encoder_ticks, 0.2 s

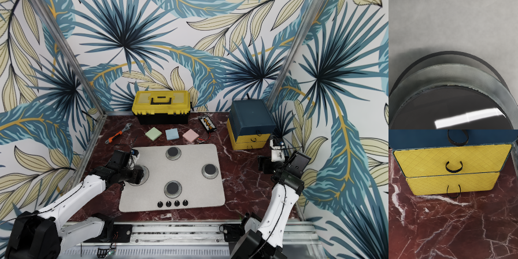R joints -38 52 46 -37 -31 -26, 265 -404 207, 80 1 -60, 2 -100 1, 75. L joints -18 64 35 -32 -2 -2, 252 224 73, 44 -13 -89, -28 -96 0, 79. Camera -113 -64 888, 62 -1 -78, -1 -100 1
1613,2640,2574,1628,1696,1748,75,1847,2781,2451,1681,2028,2031,79

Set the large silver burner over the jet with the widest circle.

1613,2640,2574,1628,1696,1748,76,1848,2786,2442,1690,2026,2031,72
